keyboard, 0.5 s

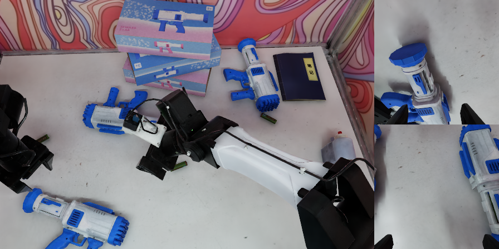R -84 679 309, -64 75 18, 31 4 95, 92. L -328 669 235, 6 100 -7, 51 3 86, 56. Camera 795, 1 87 49, 100 -2 0

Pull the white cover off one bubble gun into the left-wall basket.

R> a36 f5 s47 l1 L> d4 f15 s25 k1 q7 l2 x1
